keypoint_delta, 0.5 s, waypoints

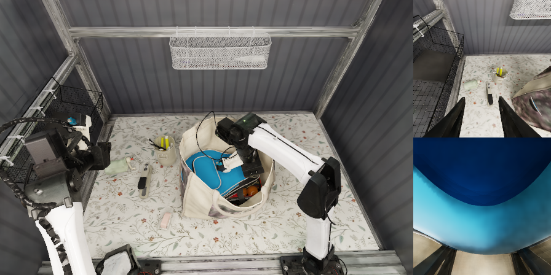R 166 687 445, 31 94 16, -19 -11 98, 81. L -313 503 391, -2 51 86, 100 0 2, 54. Camera 865, 0 77 64, 100 0 0

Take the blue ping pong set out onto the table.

R481412449530443681510404571 L500500500496500500505500500
